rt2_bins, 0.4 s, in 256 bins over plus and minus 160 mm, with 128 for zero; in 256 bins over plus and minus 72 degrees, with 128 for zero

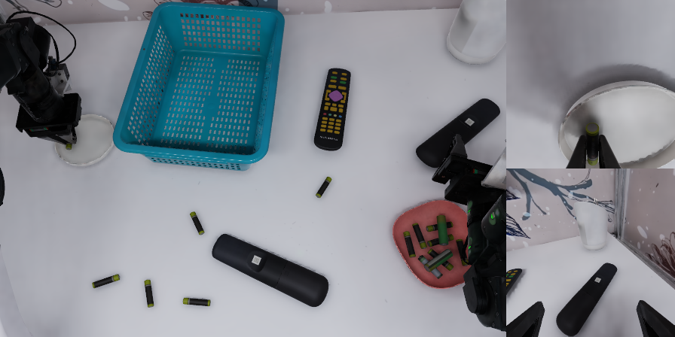R 365 -343 127, 96 -23 -16, -25 -96 -10, 87. L 450 377 20, -2 -1 -100, 13 -99 0, 9. Camera 10 -15 724, 47 4 -88, 3 -100 -3

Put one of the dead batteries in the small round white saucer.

0 128 128 128 128 128 128 0 128 128 128 128 128 128 255
